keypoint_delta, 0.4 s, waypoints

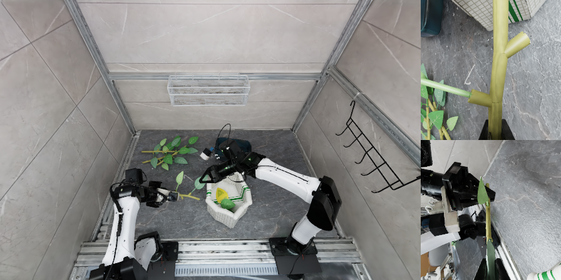R -27 664 346, -84 51 -18, 36 77 52, 8. L -187 747 326, 51 77 38, -7 48 -87, 9. Camera 902, 1 76 65, 100 -1 0

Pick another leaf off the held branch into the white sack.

R513476511503512516499499509 L499500500494501506493510491
